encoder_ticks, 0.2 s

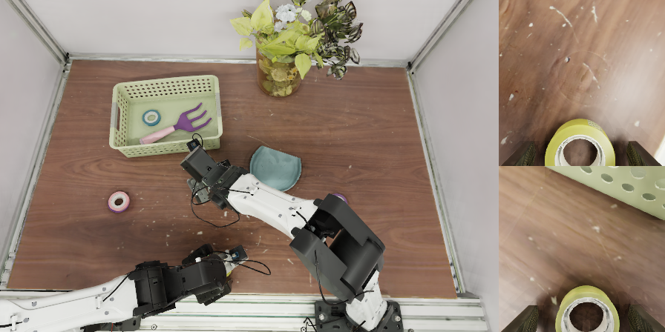R joints 50 121 82 -23 9 17, 338 64 17, 42 25 -87, 53 -85 1, 68. L joints -74 81 33 -13 -6 -10, 105 21 20, 24 -43 -87, -88 -48 0, 72. Camera 67 -39 777, 38 0 -93, 2 -100 1
2617,3428,2985,1784,2154,2236,68,1211,2969,2419,1900,1983,1933,72

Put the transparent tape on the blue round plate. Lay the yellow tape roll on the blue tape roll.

2617,3428,2985,1784,2153,2236,63,1211,2969,2419,1900,1983,1934,68
